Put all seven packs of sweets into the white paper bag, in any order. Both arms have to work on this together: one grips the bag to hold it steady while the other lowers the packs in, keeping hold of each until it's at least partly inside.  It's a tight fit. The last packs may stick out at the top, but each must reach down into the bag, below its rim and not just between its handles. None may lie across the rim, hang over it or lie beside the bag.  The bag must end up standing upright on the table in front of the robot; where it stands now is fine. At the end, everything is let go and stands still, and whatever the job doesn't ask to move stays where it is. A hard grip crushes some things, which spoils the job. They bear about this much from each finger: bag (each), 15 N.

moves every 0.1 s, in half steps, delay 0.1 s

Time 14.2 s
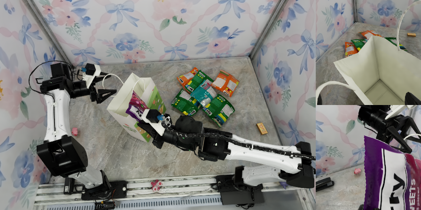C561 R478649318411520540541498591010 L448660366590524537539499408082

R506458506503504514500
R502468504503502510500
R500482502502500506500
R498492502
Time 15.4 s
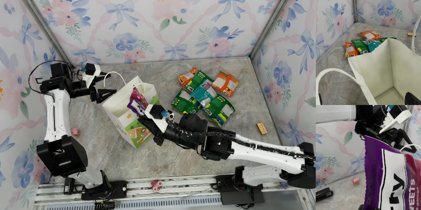C561 R479643319411514543543499590010 L448660366590524537539500408082

hold
hold
hold
hold
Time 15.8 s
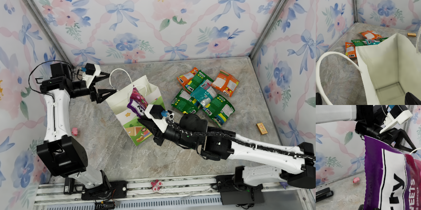C561 R479643319410514542543499590010 L448660366590524537539500408082

hold
hold
hold
hold
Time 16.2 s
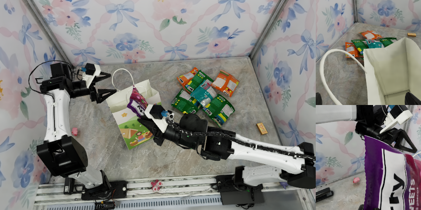C561 R479643319410514542543499590010 L448660366590524537539500408082

hold
hold
hold
hold
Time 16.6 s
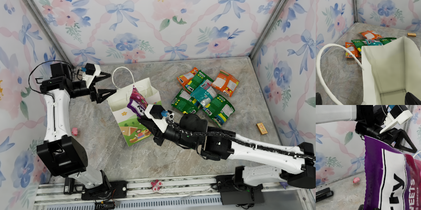C561 R479643319410514542543499590010 L448660366590524537539500408082

hold
hold
hold
hold
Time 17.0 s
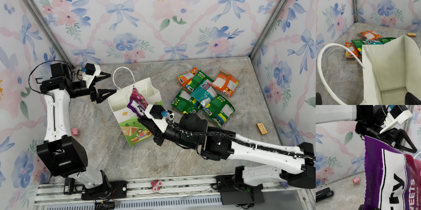C561 R479643319410514542543499590010 L448660366590524537539500408082

hold
hold
hold
hold
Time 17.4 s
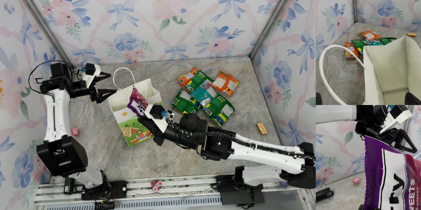C561 R479643319410514542543499590010 L448660366590524537539500408082

hold
hold
hold
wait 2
L479486487500492500514
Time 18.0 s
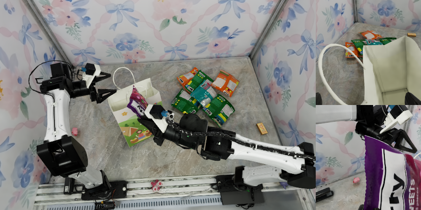C561 R479643319410514542543499590010 L448660366590524537539500408082

L458474472500482498510
R505502486 L451464451500478498506
R514504473 L458454431502478498500
R520506459 L483456417502484500500
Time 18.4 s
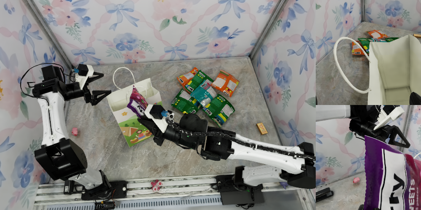C561 R479642318410514542543499590010 L441657364586524545547499412091

R527510453 L497464414500488500500
R527528453 L504478424498492498500
R524544459498504492500 L508488438496494498500
R520556463499506488500 L508498458496498496500
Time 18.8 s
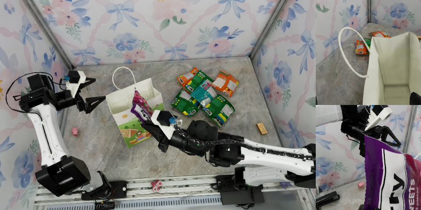C561 R483638311409508541541500591010 L439650353582525552554501416091

R520554465499506488500 L505502474
R520550469499506490500 L503502484
R522548471499506490500 L503502488
R519550475499506490500 L503502490
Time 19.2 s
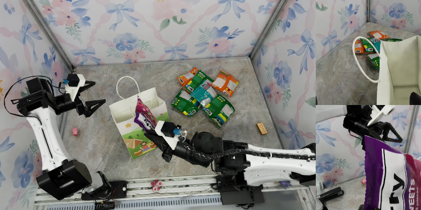C561 R486640304409509541541500591010 L439650350582525552554500416091

R517550475499506490500 L502500492
R517552475499506488500 L502500494
R518550471499504488500 L504498494
R524548463499504488500 L504496494
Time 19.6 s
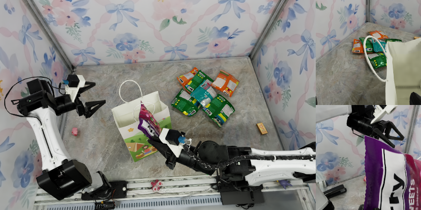C561 R488641299409508541541501591010 L439651349582525552554499416091

R529548456501506488500 L502496496
R526550459501506486500
R522552471501508486500
R515554491503508484500
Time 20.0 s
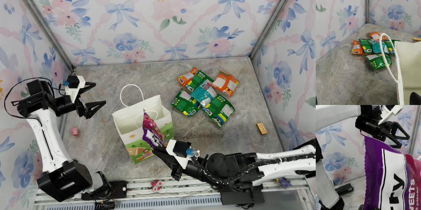C561 R492640291408506539540502592010 L440650348582524552554499416091

R508558500503508482500
R504556502503506482500
R502554500503504482500
R500554498503502482500
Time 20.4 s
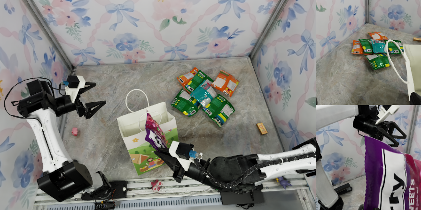C561 R493640291409506542542503591010 L440650348582524552554499416091

R500554496503502482500
R500548496503502484500
R500532498503500490500
R500514500
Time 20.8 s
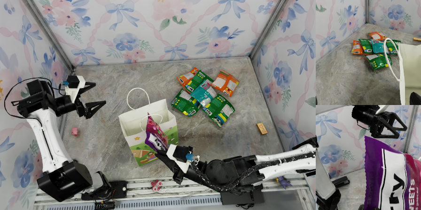C561 R493645291410512543543499590010 L440650348582524552554499416091

R500506500
hold
hold
hold
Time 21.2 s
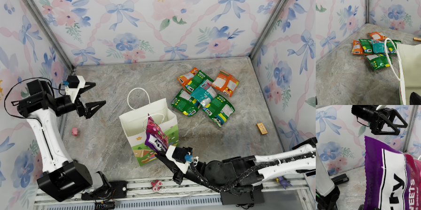C561 R493647291410513543543498590010 L440650348582524552554500416092

R502500496490500497500
R502502492480500497500
R505502488470500494500
R505492484466500496500
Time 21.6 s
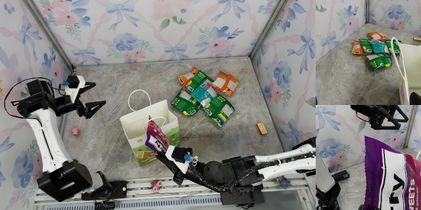C561 R494649291411517542543501590010 L440650348582524552554500416092

R505488478464500496500
R503496474462498494500
R504504470463498490500
R504504470463498490500
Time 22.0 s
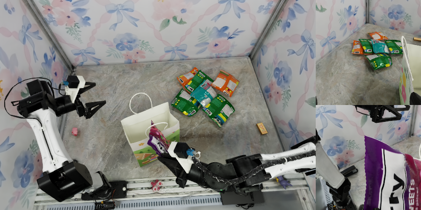C561 R496647288412524540544515589010 L440650348582524552554500416092

R506502466463498490500
R508502466463498490500
R508502470467500490500
R505502476473500490500
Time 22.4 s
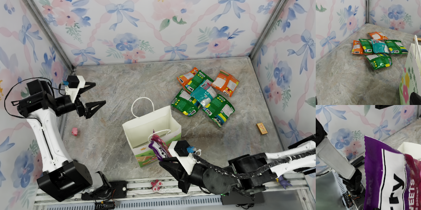C561 R497647284412534534544528585010 L440650348582524552554499416092

R503504484482500493500
R501504488488500495500
R498500492494498496500
R496496492
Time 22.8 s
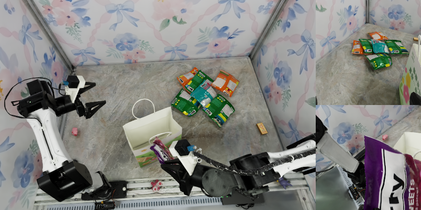C561 R498648282414539532546534582010 L440650348582524552554499416092

R494494494
R494490494
R494492496
R496494498
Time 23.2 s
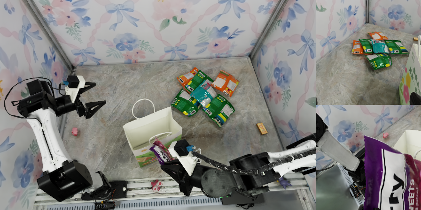C561 R498648282414540531546535582010 L440650348582524552554499416092

hold
hold
hold
hold
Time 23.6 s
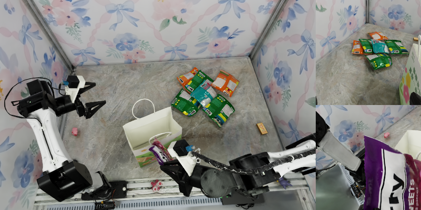C561 R497647282414541530545535582010 L440650348582524552554499416092

hold
R511498477
R523496451
R534492432
R538492438502508500500
R559478481502520500500
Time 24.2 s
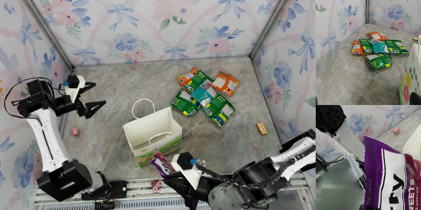C561 R500646270412541524539536584010 L440650348582524552554499416092

R579466519504528500500
R599448562506534500500
R607442584508536498500
R606462612513540491500
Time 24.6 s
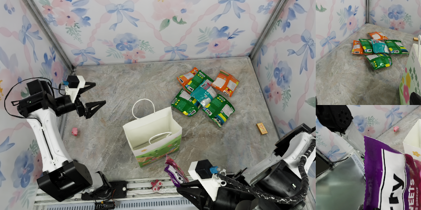C561 R510638267412540527543540581010 L440650348582524552554499416092

R601484632515542481500
R576534645520542467500
R555564653522542459500
R544588647519534455500
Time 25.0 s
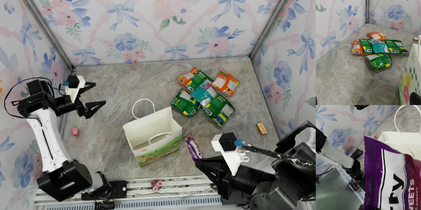C561 R522633285421544544560538570010 L440650348582524552554499416092

R535598624515522453500
R530594606510510459500
R524584598508504466500
R535574594512498473500
